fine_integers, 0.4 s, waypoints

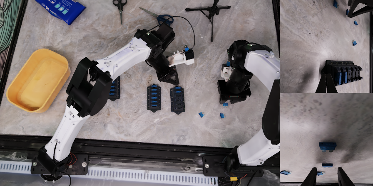R 232 -303 22, -29 0 -96, 1 -100 0, 33. L 304 -116 35, -37 -59 -72, -84 -12 53, 0. Camera -2 -5 845, 31 3 -95, 1 -100 -3
23219,-30332,2215,-31037,-119,4680,3342,30417,-11594,3486,19133,-14053,631,0

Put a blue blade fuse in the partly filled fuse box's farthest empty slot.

23581,-30359,1378,-31057,-84,4546,3387,29762,-11937,2372,18999,-13928,251,0
